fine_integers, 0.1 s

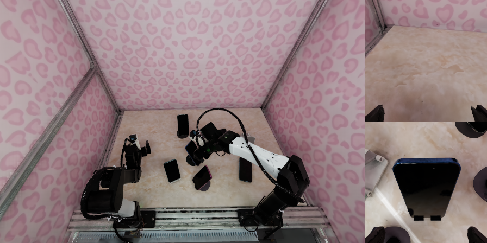R 295 -30 142, 27 39 -88, 77 -63 -4, 90. L 381 329 96, 93 12 -34, 13 -99 3, 91. Camera -113 57 885, 64 1 -77, -1 -100 -2
29499,-2993,14205,-25671,-12007,-6171,8950,38081,32855,9609,-25174,-1949,-17750,9080

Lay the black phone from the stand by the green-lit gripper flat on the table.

30159,-2258,12040,-25679,-11964,-6743,9080,38088,32855,9628,-25166,-1948,-17757,9080
